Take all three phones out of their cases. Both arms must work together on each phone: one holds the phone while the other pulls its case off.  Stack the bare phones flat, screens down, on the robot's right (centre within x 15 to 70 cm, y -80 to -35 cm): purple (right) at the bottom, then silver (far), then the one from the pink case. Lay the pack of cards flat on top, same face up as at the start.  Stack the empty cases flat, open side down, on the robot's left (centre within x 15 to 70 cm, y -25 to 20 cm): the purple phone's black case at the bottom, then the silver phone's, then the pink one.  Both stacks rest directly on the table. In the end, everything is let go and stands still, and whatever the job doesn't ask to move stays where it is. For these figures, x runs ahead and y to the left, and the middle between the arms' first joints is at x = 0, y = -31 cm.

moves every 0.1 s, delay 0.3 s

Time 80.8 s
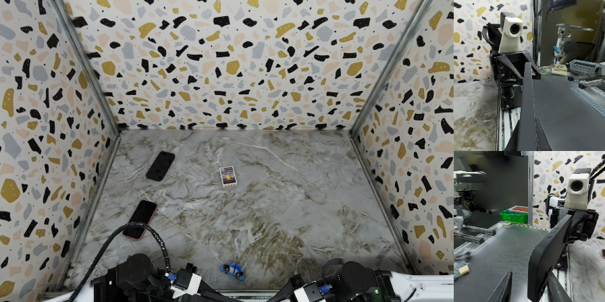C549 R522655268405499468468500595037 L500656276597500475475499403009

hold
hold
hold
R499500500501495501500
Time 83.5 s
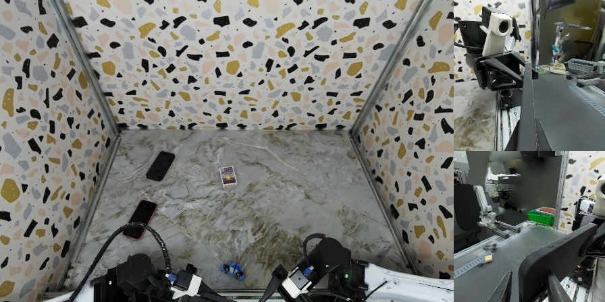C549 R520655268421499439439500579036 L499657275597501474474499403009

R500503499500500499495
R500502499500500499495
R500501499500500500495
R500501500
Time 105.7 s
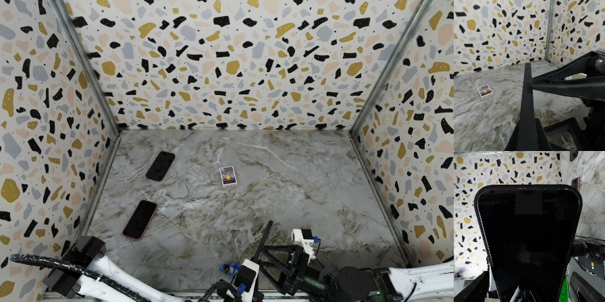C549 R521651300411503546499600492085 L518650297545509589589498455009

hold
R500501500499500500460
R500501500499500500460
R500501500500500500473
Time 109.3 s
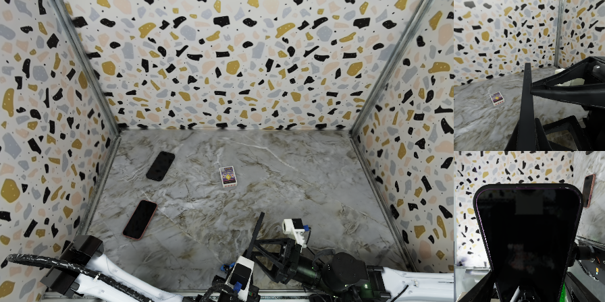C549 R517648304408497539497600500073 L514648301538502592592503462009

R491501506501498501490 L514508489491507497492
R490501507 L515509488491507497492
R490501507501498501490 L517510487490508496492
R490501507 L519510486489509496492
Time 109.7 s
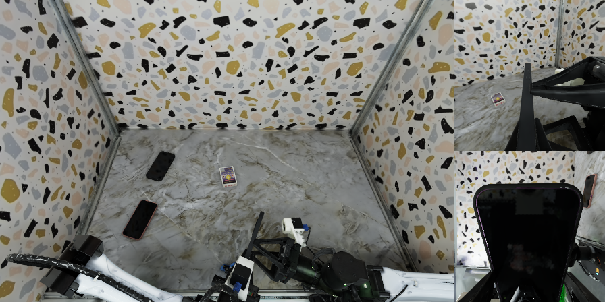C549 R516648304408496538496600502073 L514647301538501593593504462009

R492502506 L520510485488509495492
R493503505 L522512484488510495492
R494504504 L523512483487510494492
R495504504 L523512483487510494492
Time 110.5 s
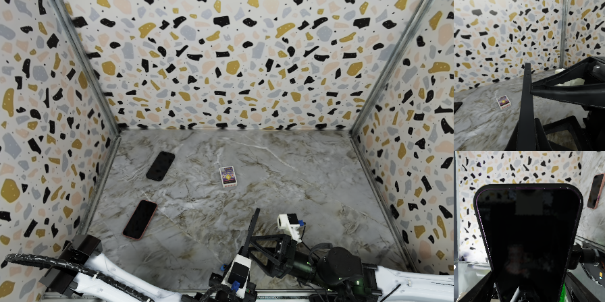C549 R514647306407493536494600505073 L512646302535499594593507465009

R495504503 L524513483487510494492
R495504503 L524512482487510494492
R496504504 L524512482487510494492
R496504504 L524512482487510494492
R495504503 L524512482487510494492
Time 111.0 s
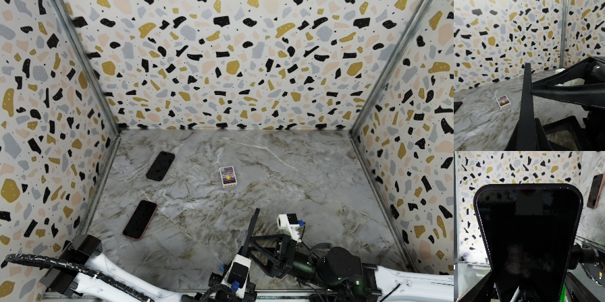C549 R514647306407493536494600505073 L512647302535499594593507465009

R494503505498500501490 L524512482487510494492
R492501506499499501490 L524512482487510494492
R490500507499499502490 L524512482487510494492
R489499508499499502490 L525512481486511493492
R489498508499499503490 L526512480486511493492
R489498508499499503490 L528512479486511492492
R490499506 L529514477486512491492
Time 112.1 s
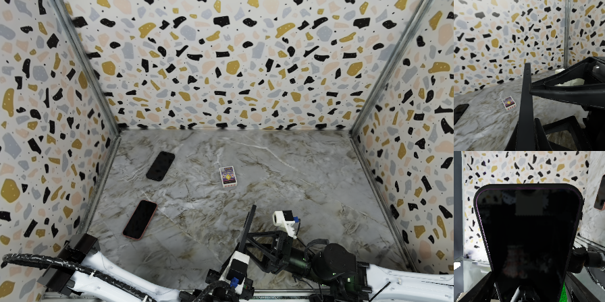C549 R512646308407488534489599506073 L510646304533499594594512467009

R494501504 L530513475484512488492
R494501504 L531513475484512488492
R494501504 L531513475484512488492
R494500504 L531512475484512488492
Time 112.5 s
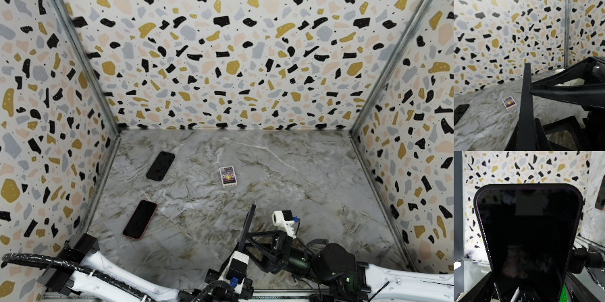C549 R512646308407488534489599506073 L510646304533499594594512467009

R494500504 L531512475484512488492
R494500504 L531512475484512488492
R494500504 L531512475484512488492
R494500503 L531512475484512488492
R492499505 L531512475484512488492
R490497506498499501490 L531512475484512488492
R488495507499499502490 L531512475484512488492
R487494508499498503490 L532512475484512488492
R487492508499498503490 L533513474484513487492
R486491508499498503490 L534513472483513486492
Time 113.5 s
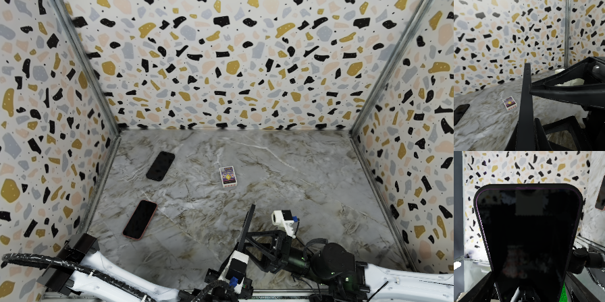C549 R511646308407487534489599506073 L509646305533499594594513467009

R488492506499499503490 L536514471483513486492
R489493505 L537515470483514485492
R490493504 L538515469483514485492
R491493504 L538515469483514484492
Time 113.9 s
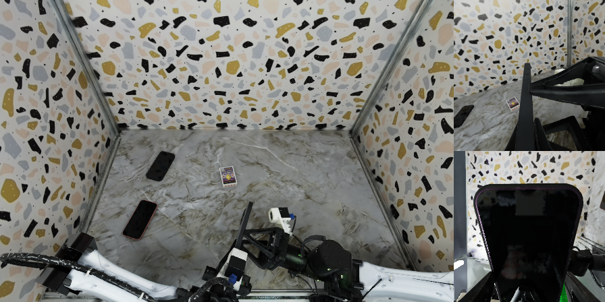C549 R510646310407485532486599507073 L508645306532499595594515469009

R491494504 L539516469482514484492
R491494504 L539516468482514484492
R491494504 L539516468482514484492
R491494504 L539516469482514484492
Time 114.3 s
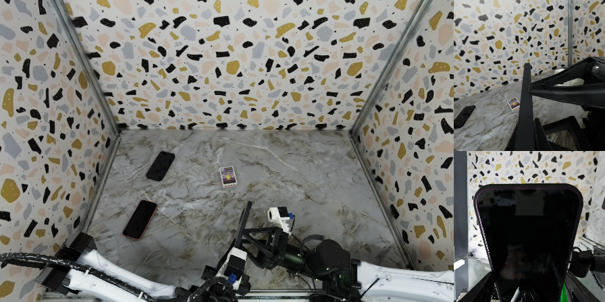C549 R509645310407484532485599507073 L508645306532499595594516469009

R492494504 L539516468482514484492
R492494504 L539516468482514484492
R492494504 L539516468482514484492
R492494504 L539516468482514484492
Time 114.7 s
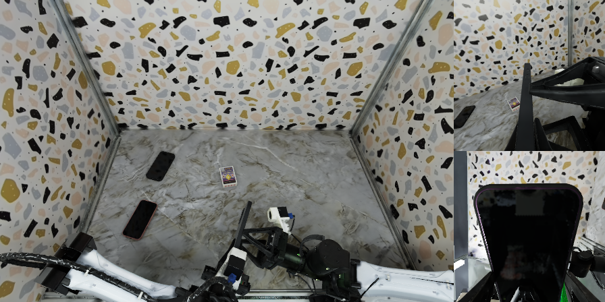C549 R509645310407484532485599507073 L507645306532499595594516469009

R492494504 L539516468482514484492
R492494504 L539516468482514484492
R490492505 L539516468482514484492
R488490506499499502490 L539516468482514484492
R486488507499498503490 L539516468482514484492
R485486507499498504490 L540516468482514484492
R484484507499498504490 L540515467482514483492
R483483507499498505490 L541515466482515483492
R483483507499498505490 L541515466482515483492
R484483507499499504490 L542515465482515483492
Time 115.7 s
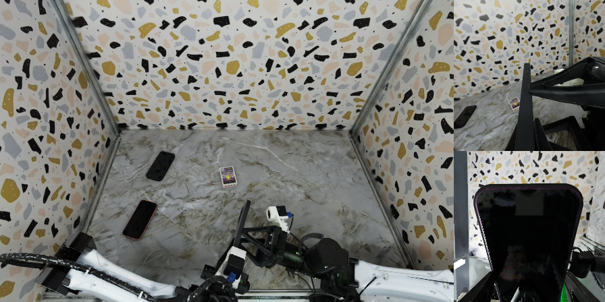C549 R509646310406483531485599508073 L507645307531499595594517470009

R484484506499499504490 L542516465482515482492
R485484506499499503490 L543517464482515482492
R485484506499499503490 L543517465482515482492
R485484506499499503490 L543517464481515481492
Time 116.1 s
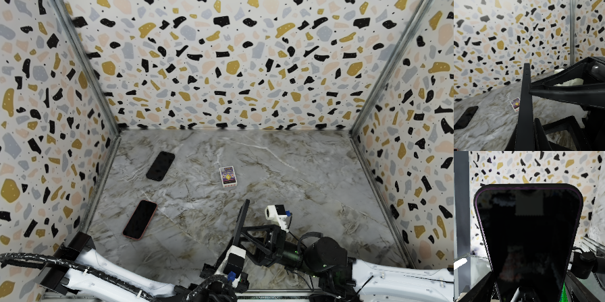C549 R508645311406482530483598508073 L507645307530498595594518470009

R485485506499499503490 L543517464481515481492
R485485505499499503490 L543517464481515481492
R486484505499500503490 L544517464481515481492
R486484505499500503490 L544516464481515481492
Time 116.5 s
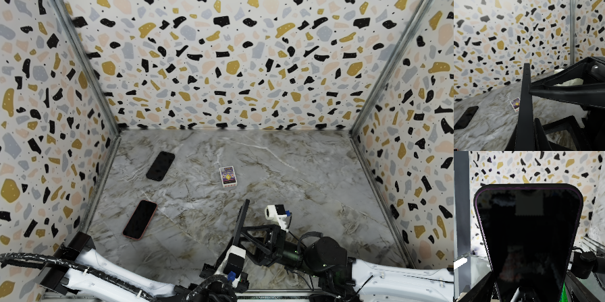C549 R508645311406482530483598508073 L506645307530498595594518470009

R487484505499500503490 L544516464481515481492
R487484505499500503490 L544516464481515481492
R487484505499500503490 L544516464481515481492
R500500500500500500490 L544516464481515481492
L544516464481515481492
R500500500 L544516464481515481492
R497497501 L541513466482515481492
R497495502 L539512466482515481492
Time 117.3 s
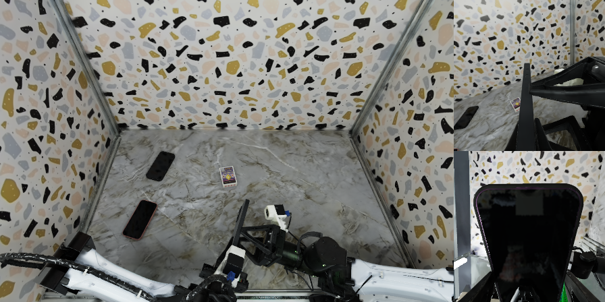C549 R508646311406481530483598508073 L507645307531499595594518470009

R497495502 L539512467481515481492
R497496502 L538513467481515481492
R497496502 L537513467481515481492
R500499500 L537513467481514481492
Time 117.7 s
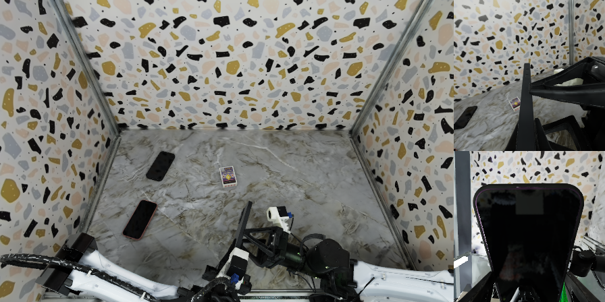C549 R510646310406481530482598508073 L508646307531499595593519470009

L537513468481514481492
R499498501 L536512469482514481492
R497495502 L534509470482514482492
R496494503 L534510470482514483492
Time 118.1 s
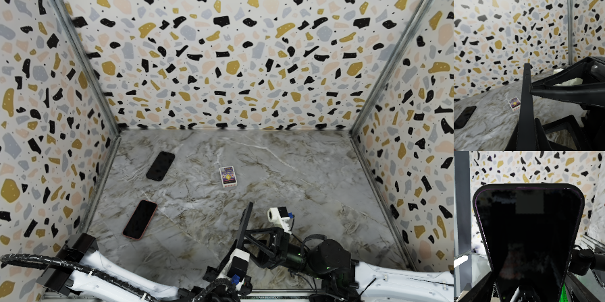C549 R510647310406481529483598508073 L509646306531499595593518469009

R495495503 L534511470482514483492
R495495503 L534511470482514483492
R495495502 L534511470482514483492
R495496502499501499490 L534511470482514483492
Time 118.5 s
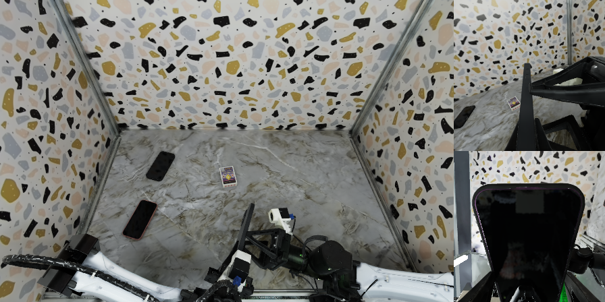C549 R511647309406481529483598508073 L509647306532499595593518469009

R495497502498502498490 L534511470482514483492
R495498503497503497490 L534511470482514483492
R494498504497504496490 L534511470482514483492
R493499505496504495490 L533511471482513483492
R493500505495504494490 L533511472482513483492
R492500506496504495490 L533510473482513483492
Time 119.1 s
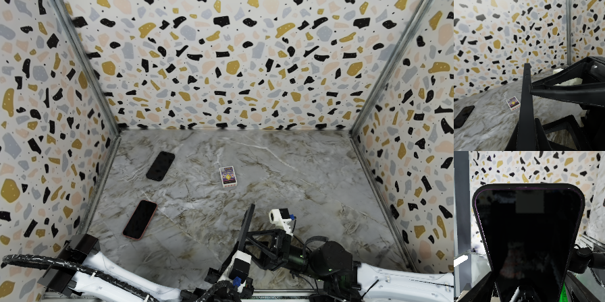C549 R511647309406482529483598508073 L510647305532499595593518469009

R492499507496504495490 L532509473483513484492
R492499507496503496490 L532510473483513484492
R492499507496503496490 L533510473483513484492
R492500507496503495490 L533511473483513484492
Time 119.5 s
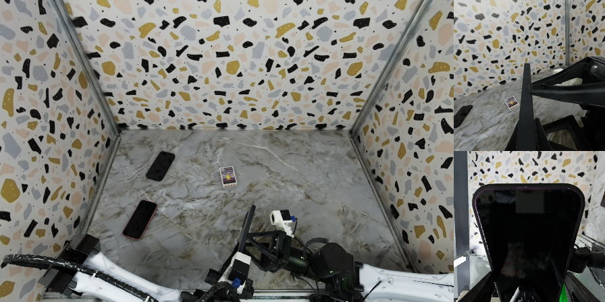C549 R511648308406483530484598507073 L510647305533499594593517468009

R492500507496503495490 L533511473483513484492
R492500507496503495490 L533511473483513484492
R492501507496503495490 L532512473483513484492
R492501507496503495490 L532512473483513484492
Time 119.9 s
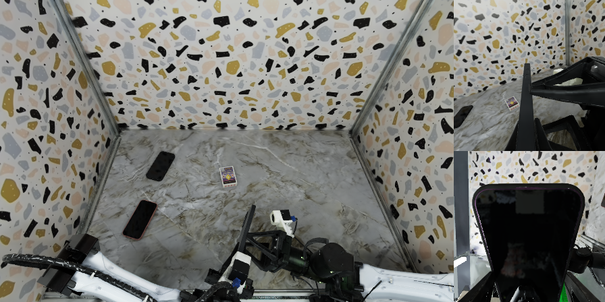C549 R511647308406483531484598507073 L510647305533499594593517468009

R492501507496503496490 L532512473483513484492
R492501507496503496490 L532512473483513484492
R492501507496503496490 L532512473483513484492
R492501507496503495490 L532512473483513484492
R491500507497502496490 L532512473483513484492
R490499508497502496490 L532512473483513484492
R489498509497502497490 L532512473483513484492
R488497508497501497490 L532512473483513484492
R488497507497501497490 L532512473483513484492
R488497507497501497490 L533512473483513484492
R489497507497501497490 L533512473483513484492
R489497507497501497490 L533512473483513484492
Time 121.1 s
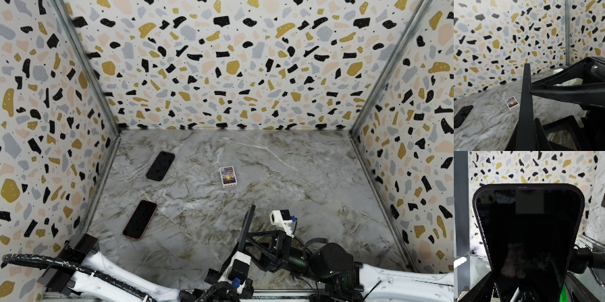C549 R511647308406483531484598507073 L510647305533499594593517468009

R489498507497501497490 L534512473483513484492
R489497508497502497490 L534512473483513484492
R489497508497502497490 L534512473483513484492
R490498507497501497490 L534512473482513483492
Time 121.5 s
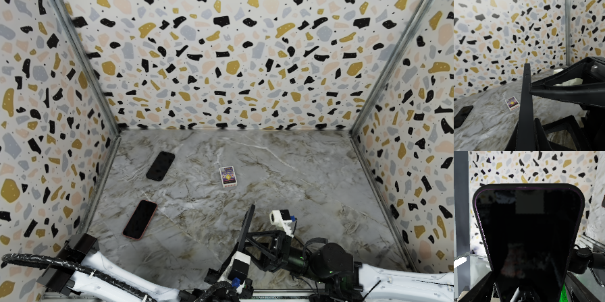C549 R511647308407482531484598507073 L509647305533499594593517468009

R490498507497501497490 L534512473482513483492
R490498507497501497490 L533512473482513483492
R490498507497501497490 L533511473482513483492
R490498507497502497490 L533511473482513483492
R490498508497502497490 L533511473482513483492
R489497508497501497490 L533511473482513483492
R488496508497501497490 L533511473482513483492
R487495509497501498490 L533511473482513483492
R486494510497501498490 L533511473482513483492
R487495509497501498490 L534511473482513483492
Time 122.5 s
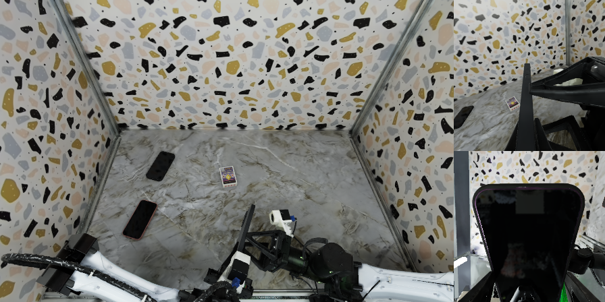C549 R511647308407482531484598508073 L509646305533499594593517468009

R488495509497501498490 L534511472482513482492
R489496508497501497490 L535511472482513482492
R489496508497501497490 L535512472482513482492
R489496508497501497490 L535511472482513482492
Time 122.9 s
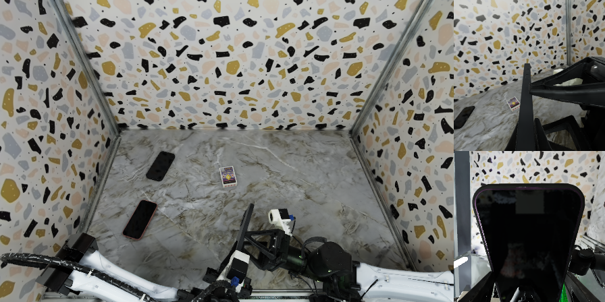C549 R510647309407481530483598508073 L509646305533499595593518468009

R489496508497501497490 L535512472482513482492
R489496508497501497490 L535511472482513482492
R489496508497502497490 L535512472482513482492
R489496508497502497490 L535512472482513482492
R489496508497502497490 L535511472482513482492
R489496507497501497490 L535512472482513482492
R489496508497501497490 L535512472482513482492
R489496507497501497490 L535512472482513482492
R488495508497501498490 L535512472482513482492
R487494509497501498490 L535512472482513482492
R486493509497501499490 L535512472482513482492
R485492510 L535512472482513482492
R486492509 L536512471481513481492
R486493509498500498490 L536512471481513481492
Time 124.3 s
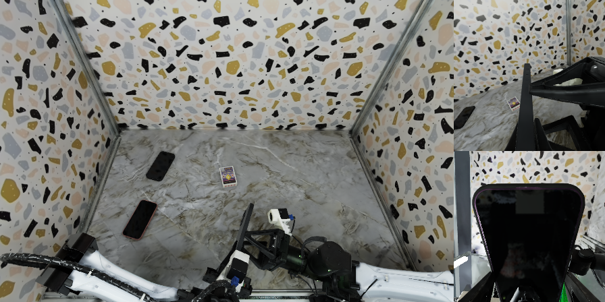C549 R510647309407481530483598508073 L509646305532499595593518468009

R487493508497500498490 L537512470481513481492
R487492508497501498490 L537511470481513481492
R488492508497501498490 L538511470481513481492
R488491508497501499490 L538510469481513481492
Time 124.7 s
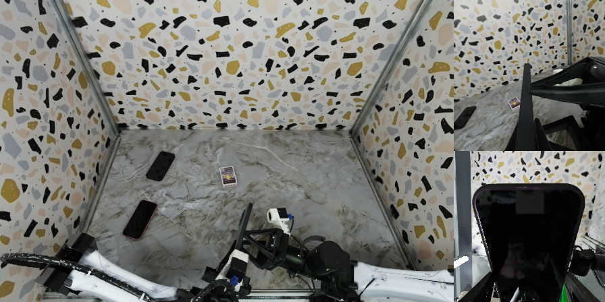C549 R509647309406481530482598508073 L508646306532499595593519469009

R488491507 L538510469481513481492
R489491508 L539510469482513481492
R489490508 L539509469482513482492
R489490507 L539509469482513482492
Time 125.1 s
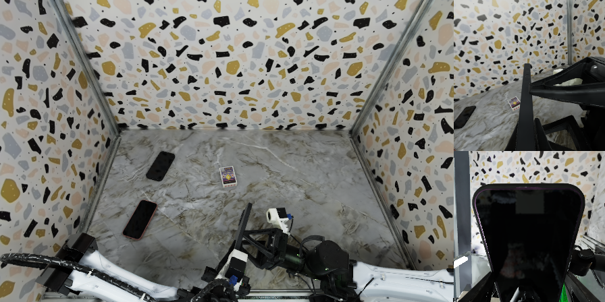C549 R509647310406481530483598508073 L508647306532499595593518469009

R489490508 L539509469482513482492
R489490508 L539509469482513482492
R489490507 L539509469482513482492
R493493505497502497490 L539509469482513482492
R496496502496503495490 L539509469482513482492
R499500498496504492490 L539509469482513482492
R502503498495506491490 L538508470482513483492
R503506498495506490490 L535508472483513484492
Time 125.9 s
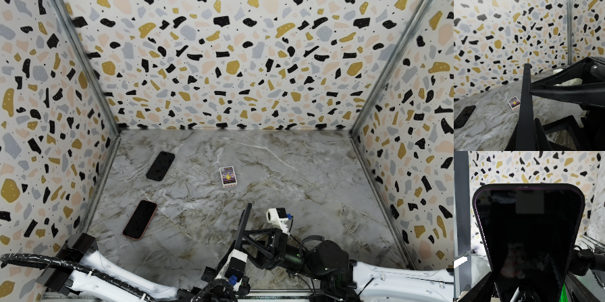C549 R509647309406482530483598507073 L508647306532499595593517469009

R503508498495506489490 L533507475483512485492
R504509497494506489490 L531508477484511488492
R506511496493507490490 L529508479485511489492
R508512496492507491490 L527508481486510490492
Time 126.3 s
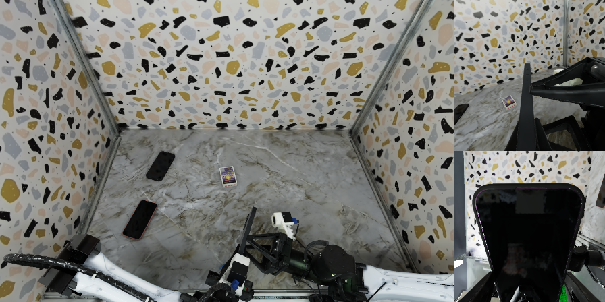C549 R512648307406486533488599506073 L510648304534499594593513466009

R509511496492508491490 L524506484487509492492
R505509499494506492490 L521505486489507492492
R506508498495505492490 L518503488491506494492
R506507498495505493490 L516502490492505495492
